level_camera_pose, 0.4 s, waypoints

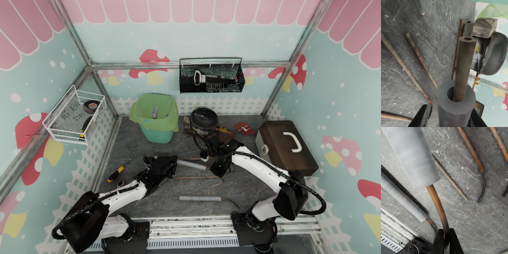R 151 770 333, -5 100 4, 61 0 80, 5. L -72 792 405, 40 52 75, 14 -85 51, 41. Camera 908, 1 77 63, 100 -2 0
R538693333495600504561500580005 L482698351540552575514415551041

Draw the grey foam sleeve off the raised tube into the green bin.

R537693334494600505560500580000 L483696353540551576514415550010
